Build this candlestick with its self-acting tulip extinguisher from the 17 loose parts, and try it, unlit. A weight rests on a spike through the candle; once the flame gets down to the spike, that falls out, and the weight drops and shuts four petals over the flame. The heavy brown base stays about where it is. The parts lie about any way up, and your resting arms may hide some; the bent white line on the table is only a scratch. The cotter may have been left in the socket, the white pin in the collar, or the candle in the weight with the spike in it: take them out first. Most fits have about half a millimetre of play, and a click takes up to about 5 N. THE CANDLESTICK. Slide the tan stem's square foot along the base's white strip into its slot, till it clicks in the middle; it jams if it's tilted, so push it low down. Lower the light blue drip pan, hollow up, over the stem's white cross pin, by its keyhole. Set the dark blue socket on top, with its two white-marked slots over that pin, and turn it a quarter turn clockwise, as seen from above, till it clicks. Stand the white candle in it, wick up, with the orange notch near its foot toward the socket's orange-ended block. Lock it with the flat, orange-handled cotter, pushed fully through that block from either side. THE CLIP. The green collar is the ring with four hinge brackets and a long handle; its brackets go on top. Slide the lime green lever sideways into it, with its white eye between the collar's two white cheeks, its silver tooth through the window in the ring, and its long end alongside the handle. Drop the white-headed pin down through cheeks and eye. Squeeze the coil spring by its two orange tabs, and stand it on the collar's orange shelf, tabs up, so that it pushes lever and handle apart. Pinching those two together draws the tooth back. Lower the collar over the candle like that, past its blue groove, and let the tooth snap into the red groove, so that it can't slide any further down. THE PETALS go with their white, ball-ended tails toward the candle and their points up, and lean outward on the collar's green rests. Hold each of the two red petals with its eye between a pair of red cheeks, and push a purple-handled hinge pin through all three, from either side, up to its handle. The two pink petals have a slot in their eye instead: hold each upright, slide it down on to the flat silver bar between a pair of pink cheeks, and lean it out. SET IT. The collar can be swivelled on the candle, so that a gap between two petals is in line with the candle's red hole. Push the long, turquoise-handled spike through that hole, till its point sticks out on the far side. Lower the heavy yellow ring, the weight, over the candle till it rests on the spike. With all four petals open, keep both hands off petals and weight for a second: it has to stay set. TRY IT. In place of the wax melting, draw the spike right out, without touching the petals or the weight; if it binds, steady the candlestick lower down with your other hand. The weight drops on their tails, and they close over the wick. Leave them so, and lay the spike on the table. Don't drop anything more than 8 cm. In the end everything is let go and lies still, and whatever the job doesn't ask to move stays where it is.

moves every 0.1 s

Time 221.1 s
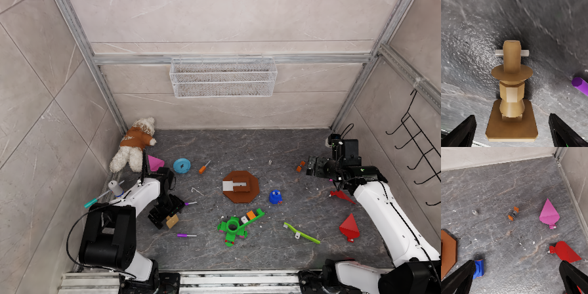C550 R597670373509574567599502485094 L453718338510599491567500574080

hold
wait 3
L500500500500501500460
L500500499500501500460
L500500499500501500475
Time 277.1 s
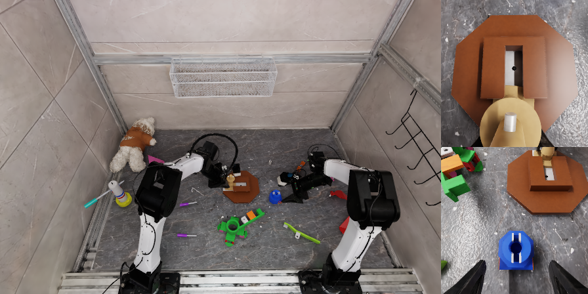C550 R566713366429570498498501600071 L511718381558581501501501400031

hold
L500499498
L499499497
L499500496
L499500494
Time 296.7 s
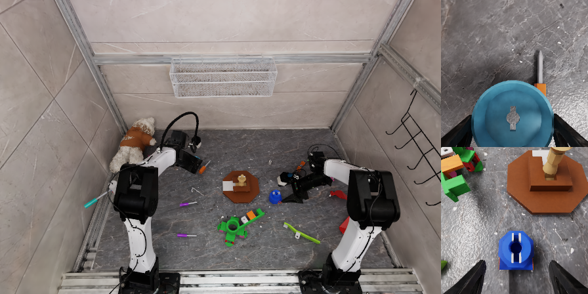C550 R566713366429570498498501600071 L470712404526588540584500446083

L531470482501517500490
L536466482502519499490
L537464481502520499490
L532467482502518499490
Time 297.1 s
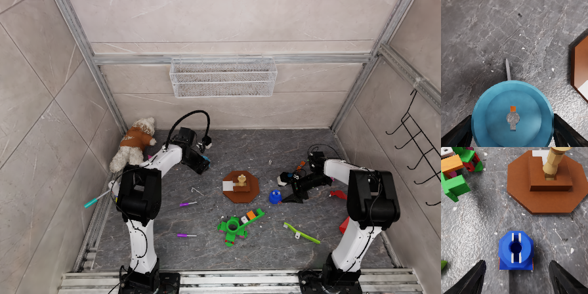C550 R566713366429570498498501600071 L481706401532588535573500432083

L534468479501519499490
L536470477501520499490
L531473479501518499490
L535476478501519499490
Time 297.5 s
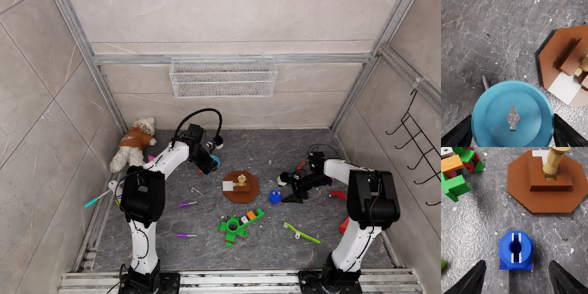C550 R566713366429570498498501600071 L492701397538588529559501419083

L536480476500521499490
L530483479499518499490
L533487478498519499490
L535494476497520500490
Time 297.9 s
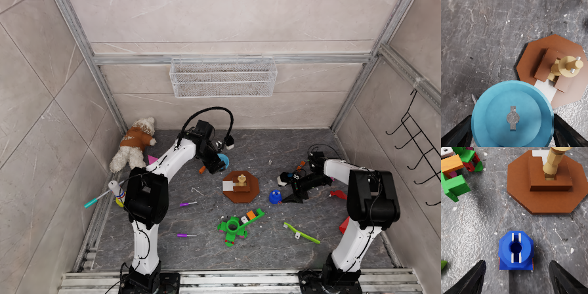C550 R566713366429570498498501600071 L502694394544586525544503410083

L529500478496517501490
L533500475496519501490
L534498474496520501490
L529497478497517500490
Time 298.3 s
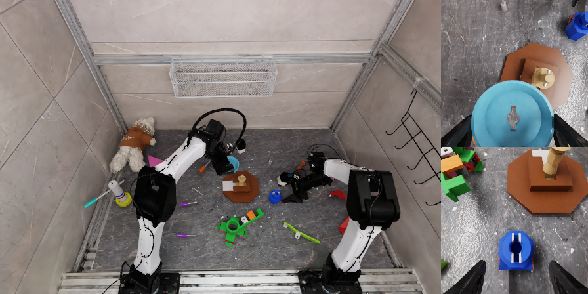C550 R566713366429570498498501600071 L513693389547587516527504404083

L528498477496517500490
L523500478495516500490
L521500480496514501490
L519501480496513501490
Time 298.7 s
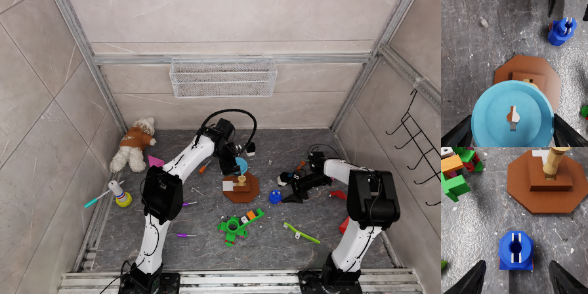C550 R566713366429570498498501600071 L521691386548587510513504401083

L514501481495510501490
L510505484495508500490
L505509487495505500490
L504512488496504500490
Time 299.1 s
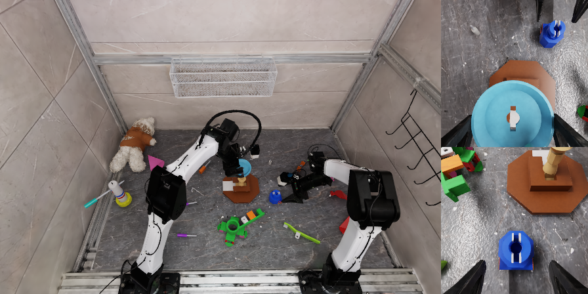C550 R566713366429570498498501600071 L524691385549587507506504400083

L505513488496504500490
L506516488496504500490
L506516488496504500490
L505514489496504500490
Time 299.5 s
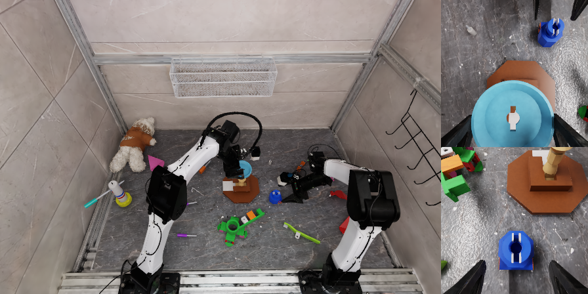C550 R566713366429570498498501600071 L525693384549587506504504400083

L504512490496503500490
L503510491496502500490
L503508491496502500490
L503508490496502500490
L503508490496502500490
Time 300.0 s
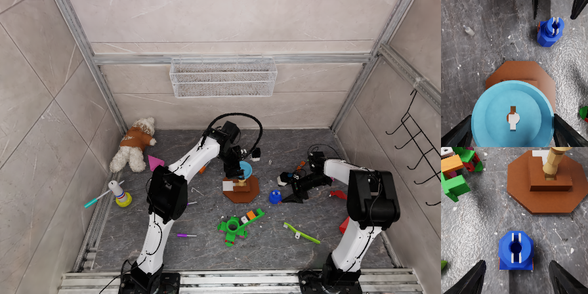C550 R566713366429570498498501600071 L525694384549587505503504400083

L502507491496502500490
L501505494497501500490
L500503496
L499501498
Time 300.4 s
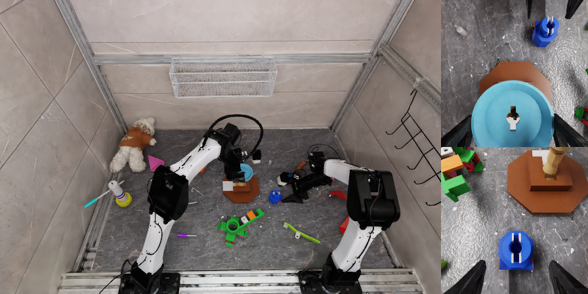C550 R566713366429570498498501600071 L526696382549587502502501400083

hold
hold
hold
hold
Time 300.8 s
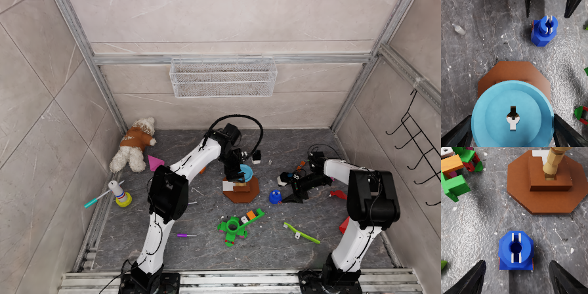C550 R566713366429570498498501600071 L526696381549587501502500400083

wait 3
L500502501
L500505502
L501507502
L501510502
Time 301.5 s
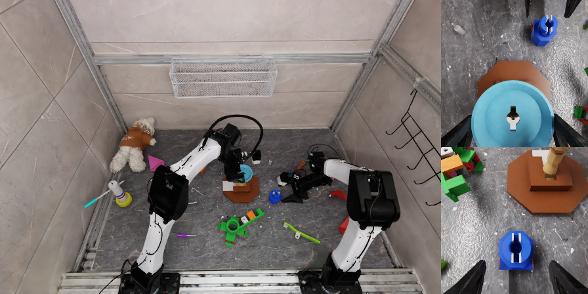C550 R566713366429570498498501600071 L526697381549587501502500400083

L500512501
L500512501
L500509501
L501505502
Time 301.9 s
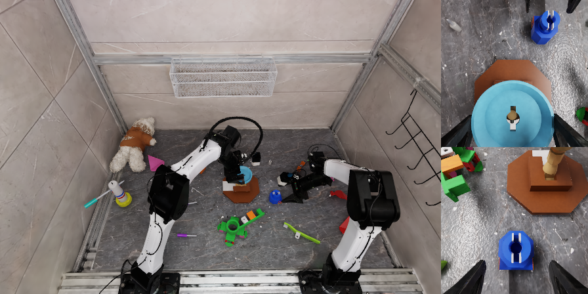C550 R566713366429570498498501600071 L526699381548587500502500400083

L501504502
L500504502
L500504501
L500504501
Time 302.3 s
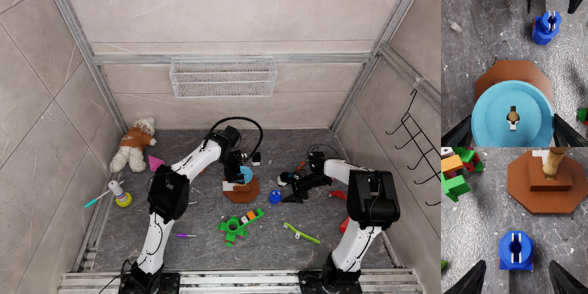C550 R566713366429570498498501600071 L526699381549587501502500400083

L500503501
hold
hold
hold
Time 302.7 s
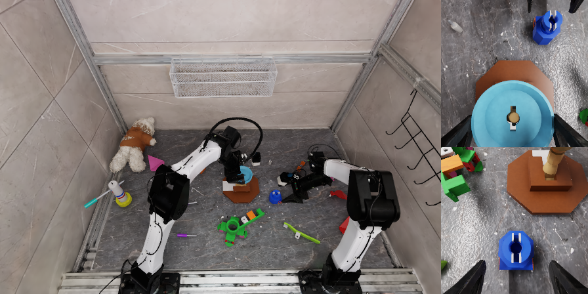C550 R566713366429570498498501600071 L526700381549587501502501400083

hold
hold
L499504500
L499508500
L499508500
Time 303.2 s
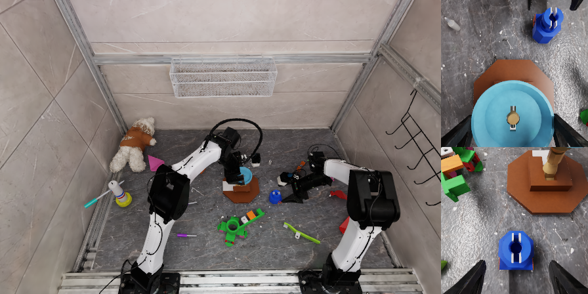C550 R566713366429570498498501600071 L526701381549587501502500400083

L500507501
L500506502
L500506501
L500507501
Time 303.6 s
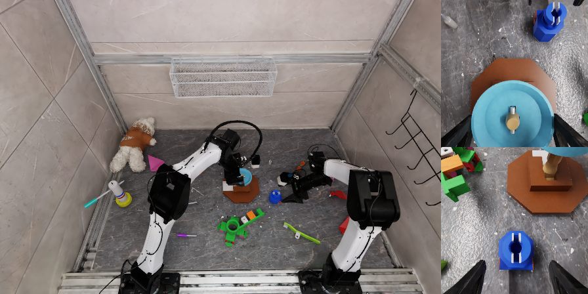C550 R566713366429570498498501600071 L526704381549587501502500400083

L500508502
L500507502
L500504502
hold
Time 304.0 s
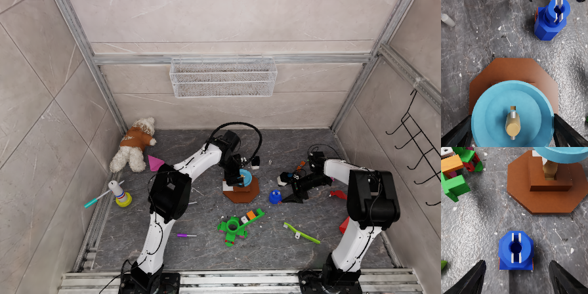C550 R566713366429570498498501600071 L526705381549587501502500400083

hold
hold
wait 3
L499501501500499499514
L499501501500499499511
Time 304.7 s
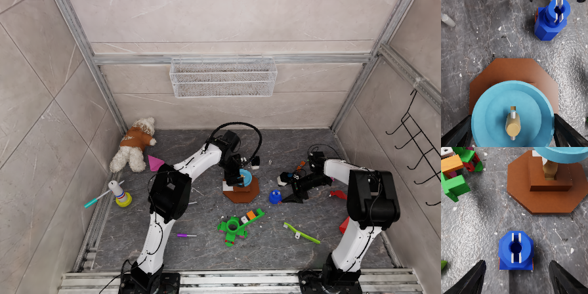C550 R566713366429570498498501600071 L526706381549587501502500400088

L499501500500499500509
L500497500
L500496500
L499496500
L500496500
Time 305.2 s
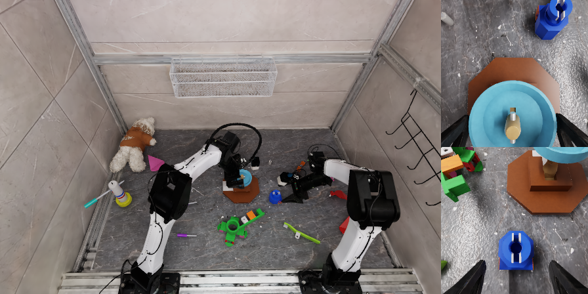C550 R566713366429570498498501600071 L526707381549587501502500400093

L500497500
L500497500
L499497501
L499497500
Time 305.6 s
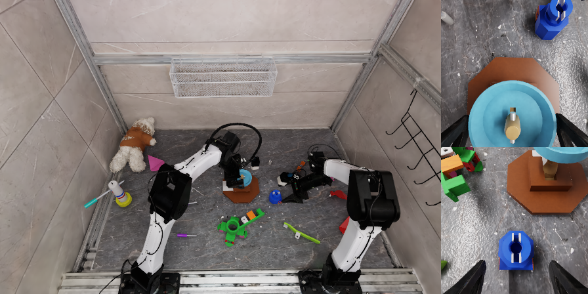C550 R566713366429570498498501600071 L526707381549587501502500400093

L500497500
L501497501
L500497501
L500497501
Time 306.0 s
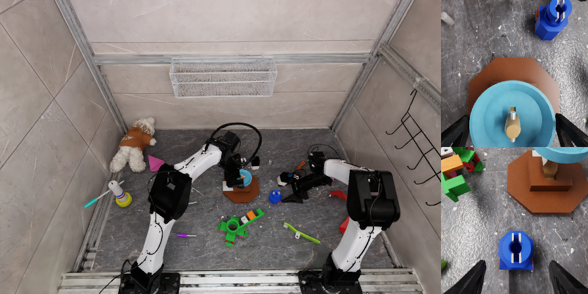C550 R566713366429570498498501600071 L526706381549587501502500400093

hold
hold
R496508500
R492514499
R490518499
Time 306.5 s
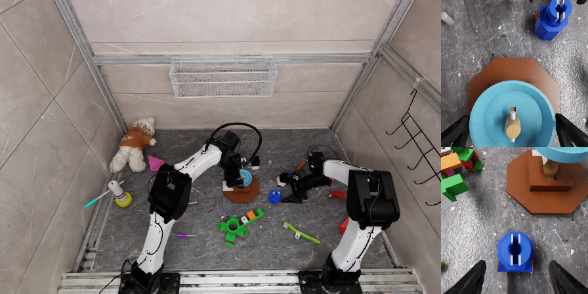C550 R565713366429571498498500600071 L526706381549587501502500400093

R491515499
R493515501
R494515501
R494517499
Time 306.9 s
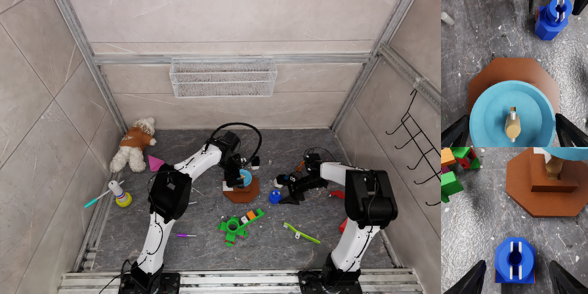C550 R563716366429571499498499600071 L526706381549587501502500400093

R495514499
R495513499
R495513499
R494515498
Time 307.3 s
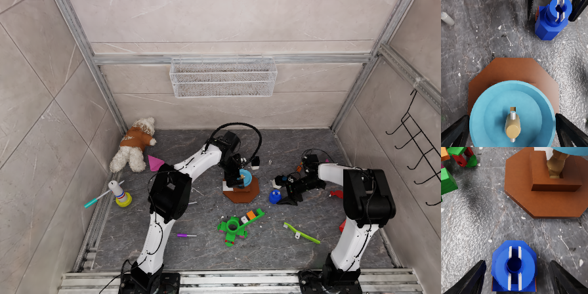C550 R562718367429571499498499600071 L526706381549587501502500400093

R494515498
R496512498
R497509499
R498508498
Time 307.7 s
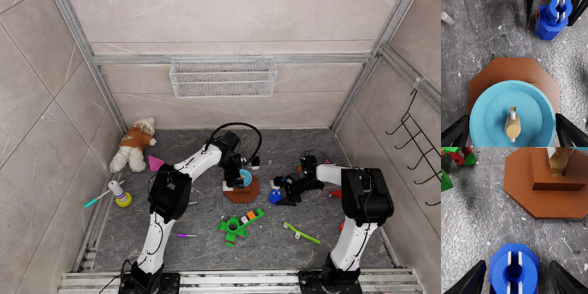C550 R561720367429571499498499600071 L526706381549587501502500400093

R498508497
R498508497
R498508496
R499507497
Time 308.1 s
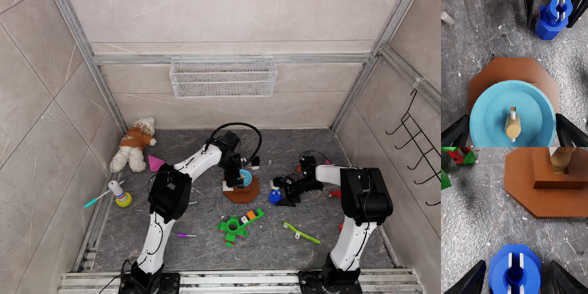C550 R560721366429571498498500600071 L526706381549587501502500400093

R499504498
hold
hold
hold
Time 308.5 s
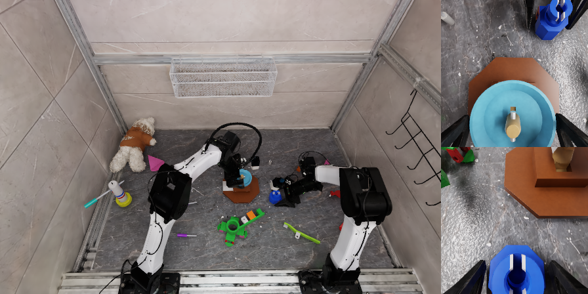C550 R560722366429571498498501600071 L526706381549587501502500400093

hold
R500500500500500500461
R500500500500500500461
R500500500500500500478
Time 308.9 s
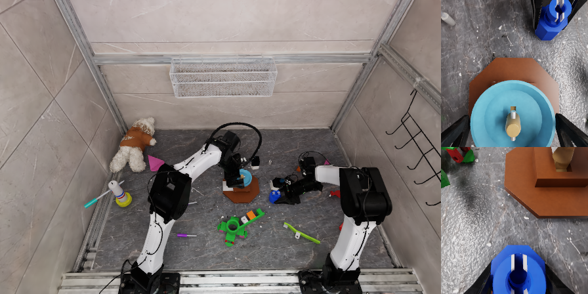C550 R560722366429571498498501600046 L526706381549587501502500400093

R500500500500500500487
R500499500500500500487
R500499500500500500487
R500488500 L495492500
R500476500 L491483500
R494468501493504500490 L487475497499496495500
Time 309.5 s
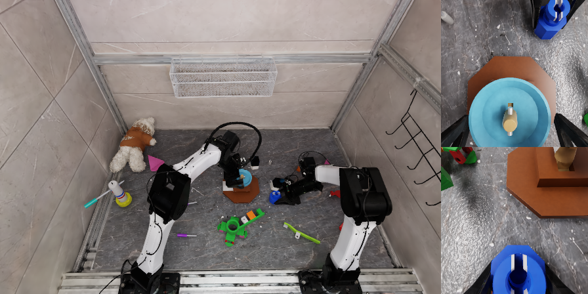C550 R560721365429571496499504600046 L525704381549587501503499400093

R487460504487508500490 L486469497499492490500
R482459506483512500490 L487473494498488485500
R481463503480514500490 L492480493497485481500
R482466500477515500490 L499487494496484479495
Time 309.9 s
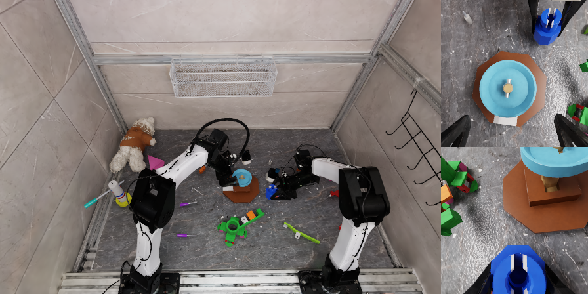C550 R555714367430570491508520598046 L518696378557582507516497401092

R482466501477516500490 L502488497496483478495
R480467502477516501490 L504484500497483477494
R480469501476516501490 L503480501498482476500
R479471500474516502490 L502478502499482475500
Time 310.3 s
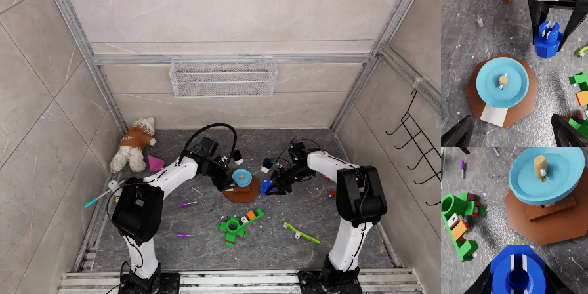C550 R550707367429569487520537591046 L515694374566573514532490406086

R479472501474516502490 L502478502499482475500
R479474500473516502490 L501477503499482475495
R479473500473516502490 L501477504499482475495
R479472500474516502490 L500476504499482476495
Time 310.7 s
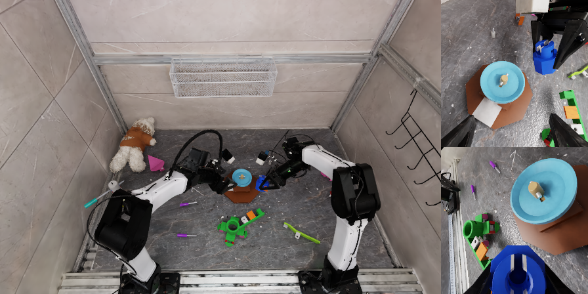C550 R543701368427566481532557576046 L513691372575560527547479414082

R479472501474516502490 L499475504500482476500
R479472501474515502490 L499475503500482476500
R478472502474515502490 L498475503500482476500
R478473502474515502490 L496475504500481477495
